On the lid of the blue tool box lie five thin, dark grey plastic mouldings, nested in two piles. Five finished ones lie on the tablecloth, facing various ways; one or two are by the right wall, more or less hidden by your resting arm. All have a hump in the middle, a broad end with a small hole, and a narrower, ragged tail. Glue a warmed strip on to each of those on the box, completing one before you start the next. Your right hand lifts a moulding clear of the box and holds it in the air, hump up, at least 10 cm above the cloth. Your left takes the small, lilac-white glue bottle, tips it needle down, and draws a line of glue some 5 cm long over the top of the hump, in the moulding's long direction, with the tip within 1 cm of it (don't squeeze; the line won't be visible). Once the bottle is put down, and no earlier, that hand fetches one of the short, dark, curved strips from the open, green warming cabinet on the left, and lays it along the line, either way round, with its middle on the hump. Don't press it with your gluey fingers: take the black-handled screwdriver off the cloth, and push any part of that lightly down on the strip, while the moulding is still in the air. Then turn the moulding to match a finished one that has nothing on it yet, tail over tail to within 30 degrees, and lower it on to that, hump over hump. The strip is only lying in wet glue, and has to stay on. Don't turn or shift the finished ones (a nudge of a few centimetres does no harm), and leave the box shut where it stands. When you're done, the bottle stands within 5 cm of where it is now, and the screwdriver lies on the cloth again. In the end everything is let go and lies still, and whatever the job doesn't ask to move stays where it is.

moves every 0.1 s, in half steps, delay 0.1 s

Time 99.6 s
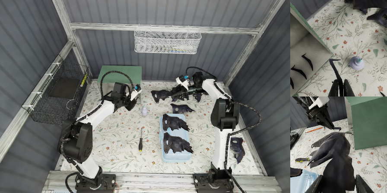C552 R543676388405531498506522597046 L488682382549569553565511425007

L603396461483562468500
L613420459479568467500
L621462465474572473500
L622486469475574474500
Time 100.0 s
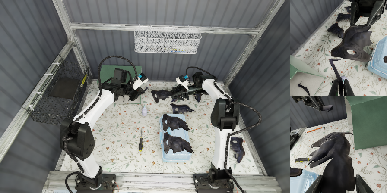C552 R543676388405531498506522597046 L502660381571558539545505411007

L613502493486562482500
L602508511495550485500
L587520514497534490500
L575530510494524494500
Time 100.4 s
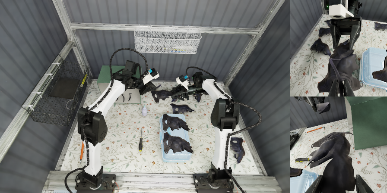C552 R543676388405531498506522597046 L519657385583552519521502402007

L556536497491518497500
L542536493489514497500
L524530490487512498500
L517524493489510497500
